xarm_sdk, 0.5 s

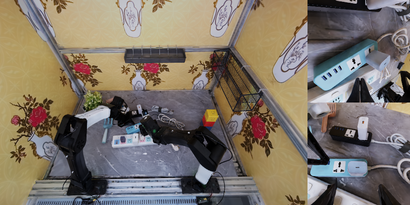R 335 -11 108, 71 31 -64, 40 -92 0, 65. L 360 83 84, 7 -57 -82, 13 -81 57, 0. Camera -134 -62 882, 65 0 -76, -1 -100 -1
right.set_servo_cartesian([335.0, -10.5, 108.4, -179.8, -50.5, 23.2])
right.set_gripper_position(598)
left.set_servo_cartesian([359.7, 82.9, 83.7, 145.1, 0.7, 8.5])
left.set_gripper_position(0)

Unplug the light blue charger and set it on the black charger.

right.set_servo_cartesian([348.5, -2.8, 96.8, -179.6, -50.9, 22.8])
right.set_gripper_position(591)
left.set_servo_cartesian([360.1, 73.7, 63.1, 145.1, 0.7, 8.0])
